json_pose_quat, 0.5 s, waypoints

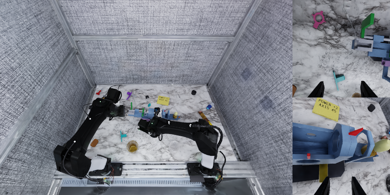R 270 -62 127, 69 -40 -60, -17 -90 40, 31. L 289 230 201, 40 -7 -91, 2 -100 9, 54. Camera -132 55 878, 63 0 -78, 0 -100 0
{"right": {"position": [0.270, -0.062, 0.127], "rotation": [0.225, 0.895, 0.003, 0.386], "gripper": 0.031}, "left": {"position": [0.289, 0.230, 0.201], "rotation": [0.041, 0.978, 0.020, 0.203], "gripper": 0.054}}

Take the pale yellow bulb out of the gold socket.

{"right": {"position": [0.287, -0.119, 0.182], "rotation": [0.116, 0.973, -0.056, 0.191], "gripper": 0.035}, "left": {"position": [0.288, 0.331, 0.217], "rotation": [-0.007, 0.948, 0.003, 0.317]}}
